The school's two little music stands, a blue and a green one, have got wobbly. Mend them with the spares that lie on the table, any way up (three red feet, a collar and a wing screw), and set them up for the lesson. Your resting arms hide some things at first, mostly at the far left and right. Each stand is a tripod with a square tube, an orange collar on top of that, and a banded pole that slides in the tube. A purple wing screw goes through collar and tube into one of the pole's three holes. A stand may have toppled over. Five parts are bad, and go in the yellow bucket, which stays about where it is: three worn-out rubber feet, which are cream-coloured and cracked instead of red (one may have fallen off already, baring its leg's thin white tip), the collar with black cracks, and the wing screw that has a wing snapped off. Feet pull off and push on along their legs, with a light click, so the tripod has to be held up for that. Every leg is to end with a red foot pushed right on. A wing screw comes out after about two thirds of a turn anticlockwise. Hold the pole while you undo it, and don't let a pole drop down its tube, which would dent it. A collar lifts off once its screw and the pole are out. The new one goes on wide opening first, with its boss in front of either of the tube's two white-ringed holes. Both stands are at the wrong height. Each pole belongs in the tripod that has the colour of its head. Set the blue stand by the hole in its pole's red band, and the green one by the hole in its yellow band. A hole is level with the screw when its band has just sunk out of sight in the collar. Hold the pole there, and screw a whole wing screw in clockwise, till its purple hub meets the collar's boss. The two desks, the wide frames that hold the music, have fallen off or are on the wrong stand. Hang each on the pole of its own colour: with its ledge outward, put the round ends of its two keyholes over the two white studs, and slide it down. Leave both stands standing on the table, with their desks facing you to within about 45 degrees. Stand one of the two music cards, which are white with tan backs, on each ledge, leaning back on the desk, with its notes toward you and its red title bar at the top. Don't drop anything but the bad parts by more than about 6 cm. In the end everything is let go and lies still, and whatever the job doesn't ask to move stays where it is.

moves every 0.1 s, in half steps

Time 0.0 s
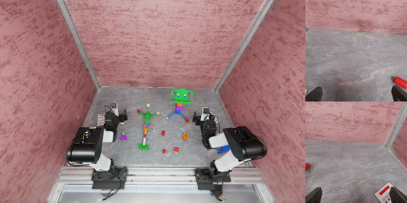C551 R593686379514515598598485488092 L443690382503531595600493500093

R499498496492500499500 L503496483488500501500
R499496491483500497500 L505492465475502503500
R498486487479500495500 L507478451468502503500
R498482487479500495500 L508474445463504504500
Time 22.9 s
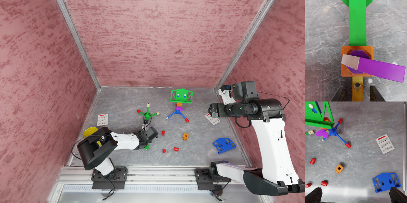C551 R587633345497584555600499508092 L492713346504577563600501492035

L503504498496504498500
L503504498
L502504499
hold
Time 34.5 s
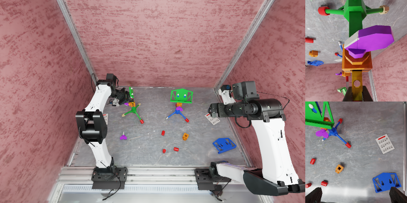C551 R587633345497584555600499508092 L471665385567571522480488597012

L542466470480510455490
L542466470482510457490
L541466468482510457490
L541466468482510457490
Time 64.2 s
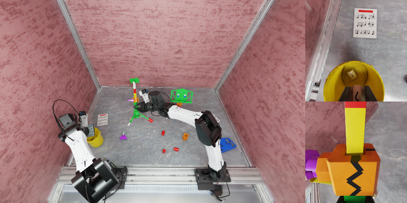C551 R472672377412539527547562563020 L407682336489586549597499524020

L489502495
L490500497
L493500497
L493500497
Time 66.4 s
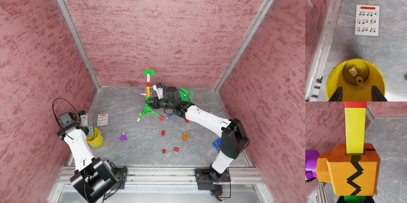C551 R494651373415536540553561559020 L407680335489589545597500525039

R568520496486514490490 L539488490485494489500
R568518499486514490490 L548502485480490485500
R569520498485516489490 L564516484475488481500
R580522492484516487490 L581518487471488479500
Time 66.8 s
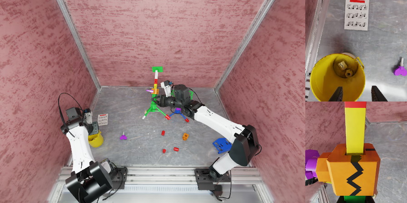C551 R504644372418535545556561556020 L416679336494592538597496524039

R565532495484514487490 L556514485478486483500
R567526497485514489490 L554512486478482483507
R568526496482514488490 L562512491477482482507
R579526493481516487490 L578510496475484478500
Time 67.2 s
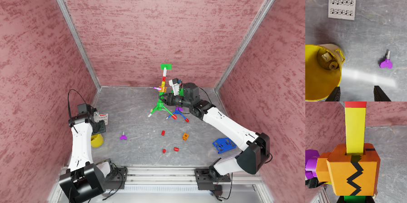C551 R514637370421535551560561552020 L426680336501596528596491527045

R561534496482514488490 L557510494480486482500
R560528495483512490490 L555510491478482483500
R563528495480512489490 L566510493477484482500
R575526496479516488490 L581510497475486478500
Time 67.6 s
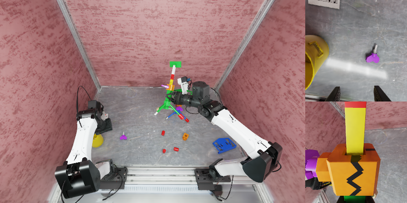C551 R524632369425535556564561547020 L436680337507598520594487531045

R559530500480512489490 L560508495480486485500
R555516498485510493490 L561512489480484485500
R553502499488510494490 L568514486481484487500
R565490498489512495490 L583518486478486486500
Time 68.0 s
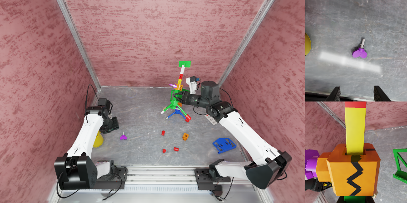C551 R534629368430538561568561540020 L446682337512598513592484535045

R553490502492508496490 L562516488482486488500
R552484500493508497490 L560518485483484490500
R550486501492506496490 L565520481484484492500
R558486503491508494490 L578526479484486494500
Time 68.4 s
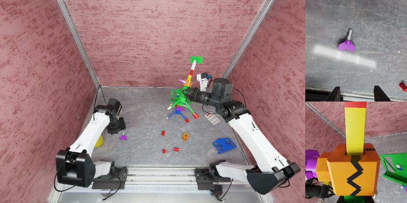C551 R544621367434535567570562536020 L457683336515598508591483538045

R549496504491506494490 L562526481484486494500
R525512504491502494490 L562532476482484495500
R502530503487496495490 L566536473480482497500
R493542507484494494490 L579540466479484498500
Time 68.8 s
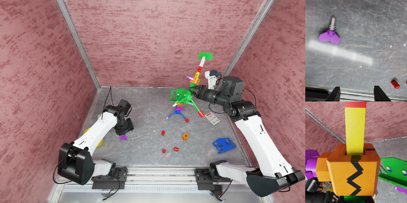C551 R550616367437533570571561534020 L468686335517598504589482541045

R494542512485494493490 L555536471482486498500
R493538515487496495490 L552536470482484498500
R493536515489496495490 L559536468480484499500
R493534515489496495490 L575542464477486499500
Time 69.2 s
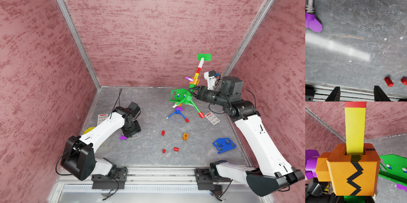C551 R550618366437536569571561534020 L478689332519598499588484545045

R495530513490498497490 L554536469480488499500
R497522510493498497490 L554532472482486498500
R500508503 L561528472482486498500
L576534466478488501500
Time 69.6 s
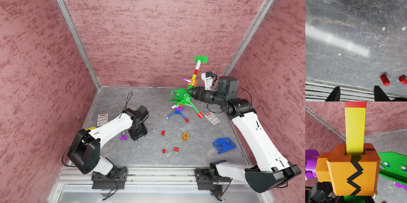C551 R549621368437539567572561532020 L488694328520598492587486548045

L586534466477488499500
L587530470479486498500
L584530470482484498500
L583530468480484499500
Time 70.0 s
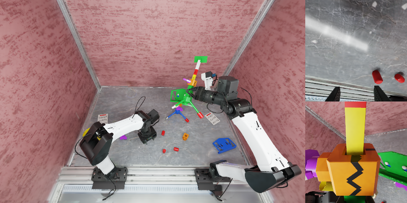C551 R549621368436539566572561533020 L502698325521597485585489551045

L579532466478484501500
L573530468480486502500
L550524474482488503500
L540520474485490503500
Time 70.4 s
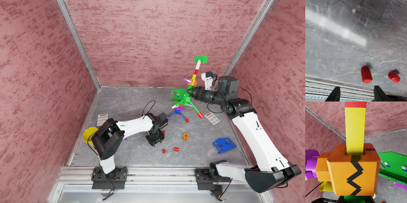C551 R549621368436539566572561533020 L513702322523595480583492555045

L533518477486490505500
L532520475486492505500
L529520475486492505500
L520520476486494505500
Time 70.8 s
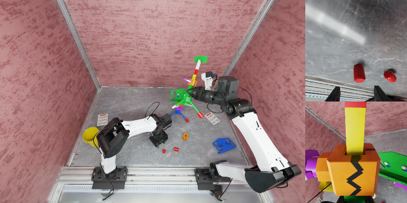C551 R549621368436539566572561533020 L519703321524595478582493557045

L515518477487494506500
L514516478487496506500
L514516478489496505500
L511516478489496505500
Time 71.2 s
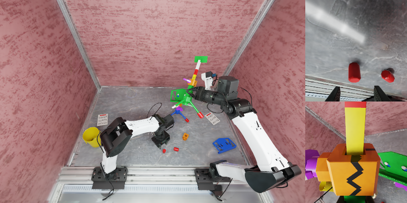C551 R549621368436539566572561533020 L522704320524594476581494558045

L508516477490496507500
L503516480490496507500
L499514481490496507500
L495512482490498507500
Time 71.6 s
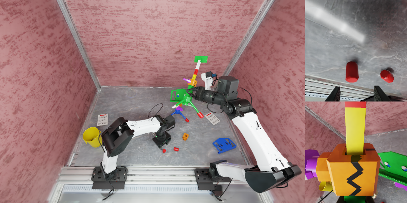C551 R549621368436539566572561533020 L524705320524594476580495559045

L495512482492498506500
L495512482492498506500
L493512483492498506500
L493512483493498507500
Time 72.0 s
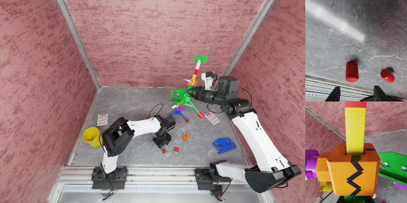C551 R549621368436539566572561533020 L524705319524594475580496560045

L492510486495500506500
L492506489495500506500
L491504494
L493502497
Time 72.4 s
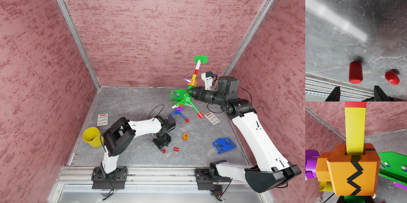C551 R549621368436539566572561533020 L523706317522594472580499560046

L496500501
hold
hold
hold
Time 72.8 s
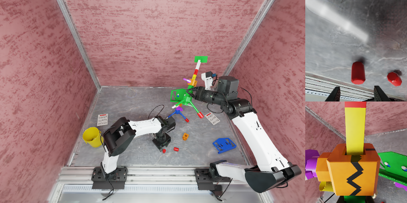C551 R549621368436539567572561533020 L523706317521594472580500560046

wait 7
L505514497502500499500
L511526495502500496500
L509526496
L507532493
L505532489
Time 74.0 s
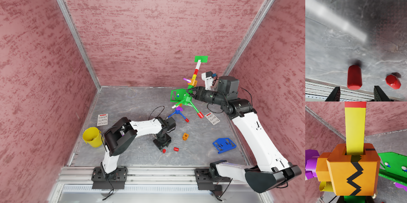C551 R549621368436539567572561533020 L524709317523594473580498559046

L506534488
L505526489
L503524490498500501500
L501522492
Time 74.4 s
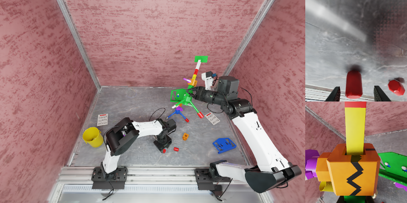C551 R549621368436539567572561533020 L525712317522594473581498559046

L499526488
L501526487
L498524487
L497520490
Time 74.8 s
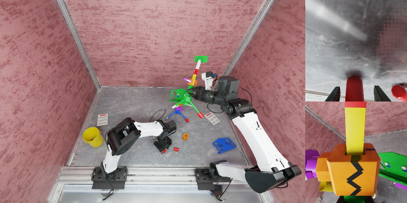C551 R549621368436539567572561533020 L525714316522594472581498559046

L499516491
L497512492
L497512492
L496510491
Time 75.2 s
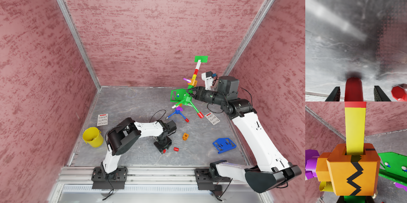C551 R549621368436539567572561533020 L526715316522594473581498559046

L496510491
L497508492
L499504496
hold
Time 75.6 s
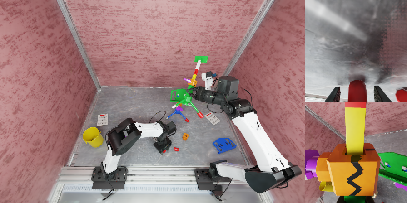C551 R549621368436539567572561533020 L525716315522594472580499559046

L500500500498500501467
L500500500500500503467
L500500500500500503483
L500498500501500502492
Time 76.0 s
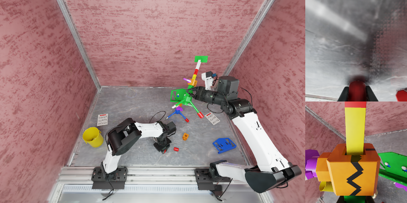C551 R549621368436539567572561533020 L525716315522593472580499560022

L500498500501500502492
L500498500501500502492
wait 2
L498500504
L498500504
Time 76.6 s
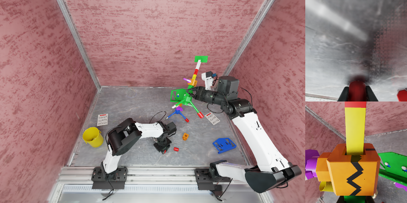C551 R549621368436539567572561533020 L525716314521593472580500559022

L501498504
hold
hold
hold
hold
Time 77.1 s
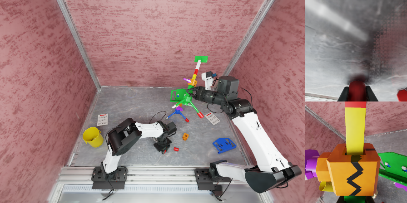C551 R549621368436539567572561533020 L525716314521594472580500559022

L496472501500500500478
L491446501500500503490
L474426508513504501490
L459412514528506498490
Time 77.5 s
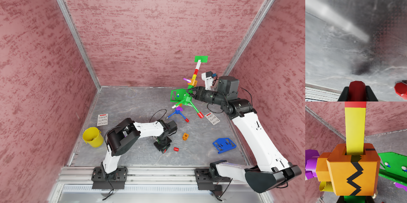C551 R549621368436539567572561533020 L524711315520594473580500559022

L458426510528508498490
R472514505500494500490 L450444509529510499490
R445526509503490500490 L443468509528510502490
R426536513506486501490 L435474509531512502490
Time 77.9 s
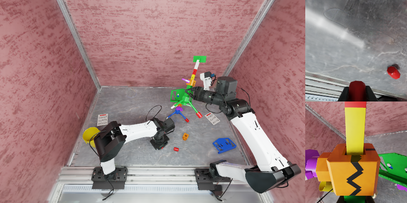C551 R546622368434538565571561536020 L518702316520597486582491557022

R410544515504484502490 L436464511533512499490
R411546523501484502490 L442458514537512496490
R415544528502488503490 L442460514537514496490
R441528524502494503490 L458474513528510498490
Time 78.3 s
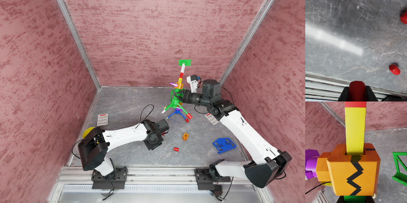C551 R532630369428537558566561544020 L510695317522598500584481551022

R441530520502494503490 L459476514527510500490
R435532519502492503490 L456476514529512499490
R421542519502488503490 L446470511532512500490
R436540516498490501490 L458472510528510498490
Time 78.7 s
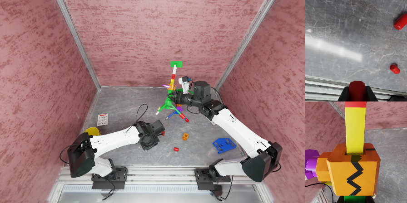C551 R523634370424536554563561549020 L504691318523597510586475545022

R438546517497492500490 L459472514529510499490
R436544516498492501490 L456476514530512501490
R423546515501488502490 L446472514533512501490
R436540511500490503490 L458474513527510500490
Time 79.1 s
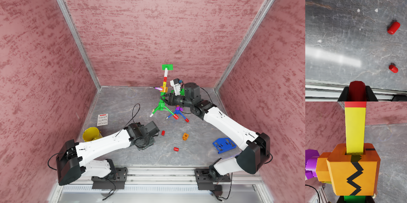C551 R513641372421537549560561552020 L498687318524595521587469538022

R436544511498490501490 L457474516529510499490
R435544512500490503490 L454478515530510501490
R420546512500488503490 L444474515533512499490
R433536508500490503490 L459474514528510498490
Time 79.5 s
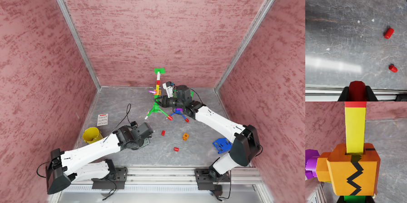C551 R504650373419538544558561554020 L491683319527591531588464530022

R431534507500488503490 L461474518529510499490
R428522509502488503490 L461476518530510501490
R416520513505486507490 L453474516534510500490
R428508509505488507490 L462476515529508499490
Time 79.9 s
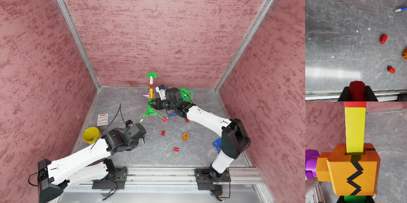C551 R496659374417541539556561555020 L485678320530586540588459522022

R427512505505486507490 L467478519529510499490
R426514506503486505490 L468482520530510501490
R414520510505484507490 L465480523534512500490
R427512505503486505490 L475476520532510497490
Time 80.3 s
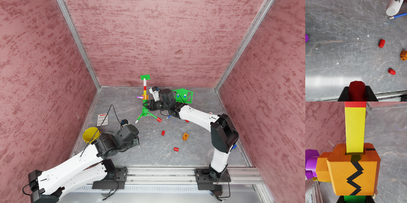C551 R486665376416541535554562558020 L479676321532581548589456514022

R428520502503484505490 L481476525535510497490
R423522503502484503490 L485480528537512496490
R414524507503482505490 L483480532539512497490
R429516504503484505490 L489478530534510496490
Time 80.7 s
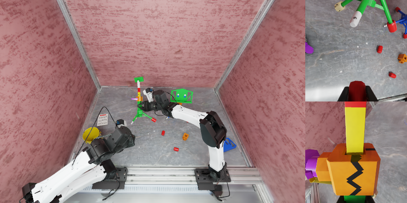C551 R477672378414541530550562560020 L475674323534574557589454506022

R454506493503488505490 L491474533541514496490
R474492491505492504490 L492476537547518494490
R481480494506494505490 L487480541555522495490
R481480494505494504490 L490474541558524496490
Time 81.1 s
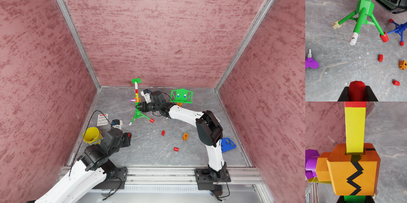C551 R475674378413541528549563561020 L469675327536564568589454497022

R481482494505494504490 L504470534549524497490
R483484493505494504490 L510470527543524499490
R484486494504494502490 L510468525539522500490
R488492494 L505474524536516499490
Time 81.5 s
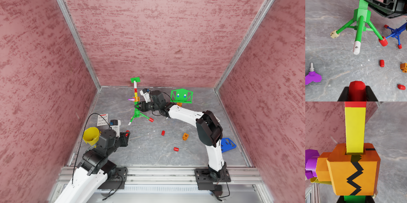C551 R473671377412539527547562563020 L466675330538555574589456487022

R493500497 L505474521533514499490
R500510500 L507474520532514500490
R501514502 L505472521532512500490
R504512502 L502474520532510500490
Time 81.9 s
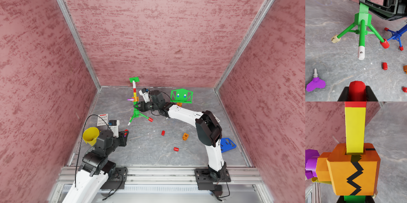C551 R472671377411538526546562564020 L464676332539551577589459483022

R503506500 L501474519530510501490
L506472515526508499490
L510470515523508498490
L512470514523508498490
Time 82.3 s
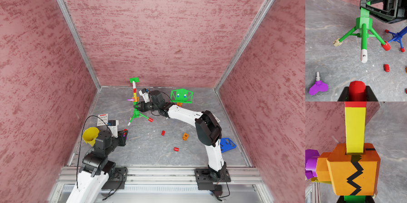C551 R472671377412539526546562564020 L463676333538549578590460482022

L511472512520508498490
L511474512520508498490
L511474512520508498490
R503498500 L510474510518506497490
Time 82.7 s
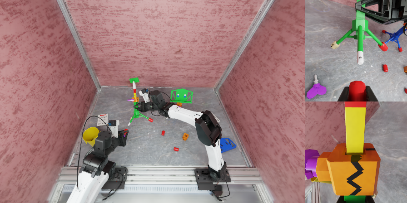C551 R472672377412539526546562564020 L464675333541546579589460477022

R501496502 L507476510515504497490
R501496502 L503480508510502497490
R501496502 L501490504506500498490
R501496502 L500496503
